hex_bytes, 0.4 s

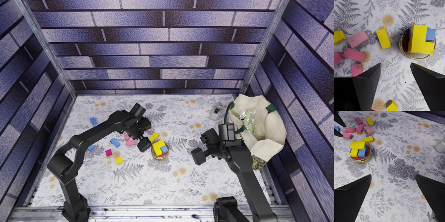R 167 715 379, -33 78 54, 86 2 50, 82. L -121 788 461, 28 94 17, 55 -1 -84, 54. Camera 888, 0 77 64, 100 0 0

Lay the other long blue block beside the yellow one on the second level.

8008008008008008000D741C4807FE8867F766E389
